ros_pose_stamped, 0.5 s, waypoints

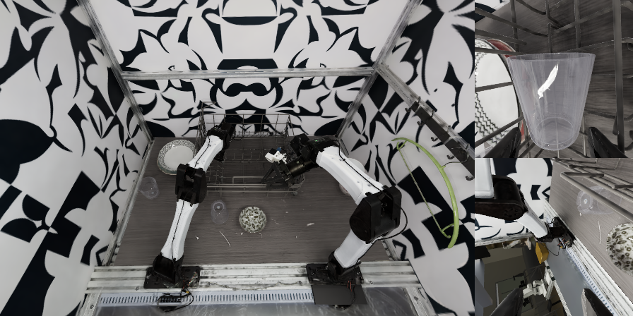R 253 -52 265, -27 86 -43, 14 -41 -90, 50. L 538 201 93, 36 46 -81, -8 -85 -52, 61. Camera -129 63 888, 63 -1 -78, -2 -100 0
right_pose: {position: {x: 0.2529, y: -0.0516, z: 0.2648}, orientation: {x: -0.835, y: -0.133, z: 0.080, w: 0.528}}
right_gripper: {position: 0.0501}
left_pose: {position: {x: 0.5378, y: 0.2013, z: 0.0933}, orientation: {x: -0.948, y: 0.088, z: -0.168, w: 0.257}}
left_gripper: {position: 0.0613}

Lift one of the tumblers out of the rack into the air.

right_pose: {position: {x: 0.2529, y: -0.0516, z: 0.2649}, orientation: {x: -0.834, y: -0.133, z: 0.081, w: 0.529}}
right_gripper: {position: 0.0502}
left_pose: {position: {x: 0.5466, y: 0.2100, z: 0.0740}, orientation: {x: -0.948, y: 0.090, z: -0.174, w: 0.252}}
left_gripper: {position: 0.0607}
